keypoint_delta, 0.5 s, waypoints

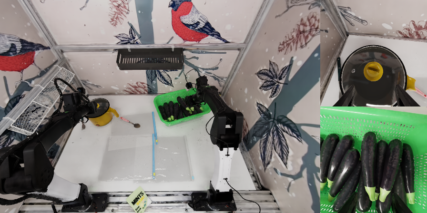R 199 668 600, -20 86 47, 91 -1 42, 48. L -425 598 515, -11 60 80, 99 0 13, 60. Camera 795, -1 77 64, 100 1 0

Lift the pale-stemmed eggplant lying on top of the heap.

R496505499492502488499505496 L500500500496500499504500500
